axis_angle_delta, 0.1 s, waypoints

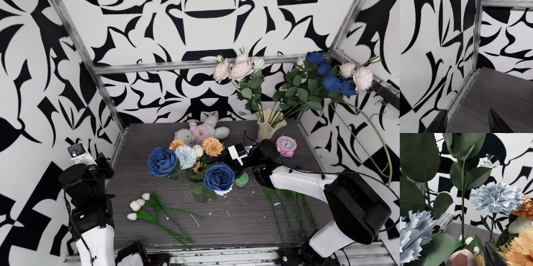R 227 35 309, -25 96 9, 95 23 19, 38. L 278 436 326, 88 41 -23, 43 -90 0, 41. Camera -75 68 824, 67 0 -74, -4 -100 -3

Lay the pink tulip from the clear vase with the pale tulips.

right position: 0.4 0.4 -1.2; rotation: 0.05 0.66 -0.75 0.7; gripper: 3.3
left position: 0.0 0.0 -0.1; rotation: 0.23 0.04 -0.97 0.4; gripper: 4.0
